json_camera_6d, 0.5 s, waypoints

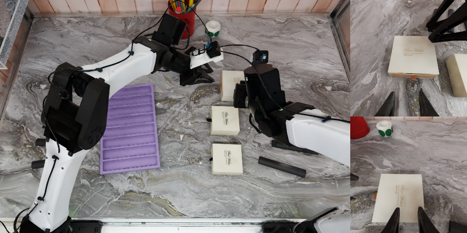R 207 -88 706, 3 -43 90, 100 3 -2, 27. L 104 -125 744, 83 23 52, 0 92 -39, 34. Camera 693, -1 -40 -92
{"right": {"position": [0.207, -0.088, 0.706], "rotation": [0.022, -0.902, -0.432, 0.999, 0.034, -0.020], "gripper": 0.027}, "left": {"position": [0.104, -0.125, 0.744], "rotation": [0.565, -0.323, -0.759, -0.004, 0.919, -0.394], "gripper": 0.034}}

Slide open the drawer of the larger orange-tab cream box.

{"right": {"position": [0.204, -0.091, 0.731], "rotation": [0.015, -0.906, -0.423, 0.999, 0.031, -0.032], "gripper": 0.026}, "left": {"position": [0.119, -0.107, 0.762], "rotation": [0.559, -0.324, -0.763, -0.053, 0.905, -0.423], "gripper": 0.033}}
